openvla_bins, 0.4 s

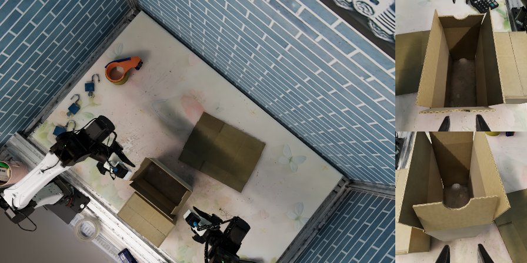R -15 278 1109, -59 -48 64, 66 -75 5, 24. L -228 122 1083, 65 49 59, -59 81 -3, 25. Camera 1355, 0 -8 -100

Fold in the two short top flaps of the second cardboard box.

128 128 128 129 129 127 66 126 120 128 132 129 124 67
